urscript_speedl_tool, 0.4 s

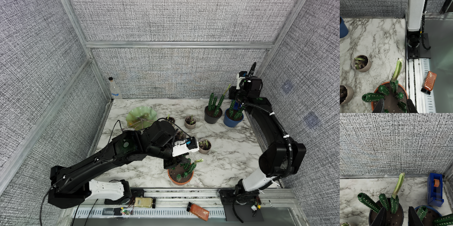R 374 551 637, -2 46 89, 100 5 0, 27. L 67 537 219, 77 64 4, 4 2 -100, 27. Camera 876, 0 77 64, 100 -1 0

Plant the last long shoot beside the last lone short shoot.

speedl(in_tool([0.041, 0.016, 0.082, 0.16, -0.29, 0.31]), a=5) # right
rq_move(180) # right
speedl(in_tool([0.063, 0.017, 0.070, 0.13, -0.48, 0.20]), a=5) # left
rq_move(179) # left
